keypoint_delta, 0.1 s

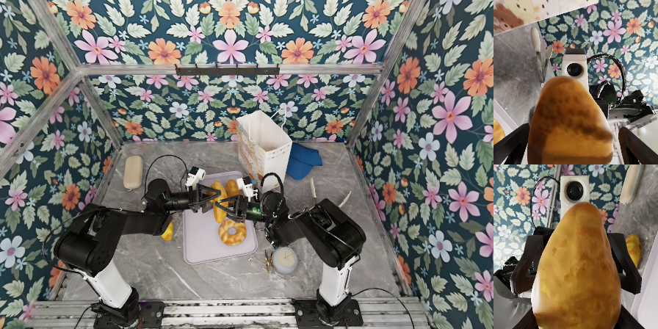R -87 706 402, -99 -6 14, -3 97 25, 59. L -96 697 431, 99 0 11, 3 -96 -26, 88. Camera 893, 0 77 63, 100 0 0

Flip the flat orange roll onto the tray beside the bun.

R502500500501504501501493499 L497501499501506502501497498
